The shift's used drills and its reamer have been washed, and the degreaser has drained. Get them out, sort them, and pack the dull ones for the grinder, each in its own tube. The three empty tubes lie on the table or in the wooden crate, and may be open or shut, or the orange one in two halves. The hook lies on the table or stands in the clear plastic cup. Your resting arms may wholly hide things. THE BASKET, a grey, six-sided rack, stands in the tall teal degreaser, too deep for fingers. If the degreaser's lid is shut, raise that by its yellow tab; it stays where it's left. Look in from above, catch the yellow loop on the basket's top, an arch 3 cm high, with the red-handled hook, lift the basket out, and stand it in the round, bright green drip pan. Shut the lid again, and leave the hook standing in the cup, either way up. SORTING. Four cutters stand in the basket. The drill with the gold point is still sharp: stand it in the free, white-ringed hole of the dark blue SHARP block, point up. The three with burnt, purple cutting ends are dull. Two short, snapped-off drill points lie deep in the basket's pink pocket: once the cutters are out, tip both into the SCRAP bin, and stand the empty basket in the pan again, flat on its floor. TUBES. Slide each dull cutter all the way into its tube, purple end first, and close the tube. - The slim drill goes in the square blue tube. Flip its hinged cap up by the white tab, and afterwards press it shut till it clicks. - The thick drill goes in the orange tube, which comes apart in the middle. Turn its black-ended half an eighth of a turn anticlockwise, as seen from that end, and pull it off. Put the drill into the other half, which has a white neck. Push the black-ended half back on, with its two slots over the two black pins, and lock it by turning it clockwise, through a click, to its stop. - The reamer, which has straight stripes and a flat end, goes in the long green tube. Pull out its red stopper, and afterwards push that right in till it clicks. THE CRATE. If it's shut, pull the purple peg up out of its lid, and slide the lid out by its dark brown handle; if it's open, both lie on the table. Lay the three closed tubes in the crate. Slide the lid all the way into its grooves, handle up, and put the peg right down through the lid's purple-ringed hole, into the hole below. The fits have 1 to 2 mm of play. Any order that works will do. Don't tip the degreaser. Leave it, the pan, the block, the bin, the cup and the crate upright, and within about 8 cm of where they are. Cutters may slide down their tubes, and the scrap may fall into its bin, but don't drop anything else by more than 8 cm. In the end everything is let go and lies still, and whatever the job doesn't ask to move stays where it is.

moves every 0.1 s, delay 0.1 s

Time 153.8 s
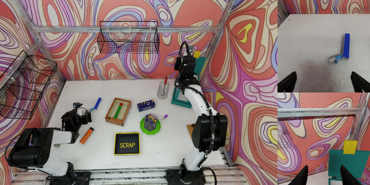C551 R574627423526512596597502474057 L408703375492546589600504507090

R531496506495503501500
R526494504496502501500
R522495504496501500500
R523494505497502500500
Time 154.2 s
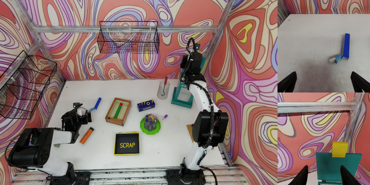C551 R583627426528517595596501472057 L408703375492546589600504507090

R524495503497502500500
R520495502497502500500
R516494501
R515493500
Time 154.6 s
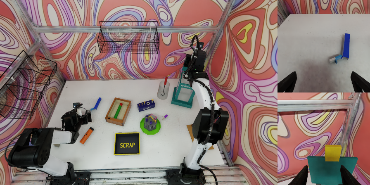C551 R588628427529519594595501470057 L408703375492546589600504507090

R515493500499502500500
R516493500
R516492500499502499500
R513493499
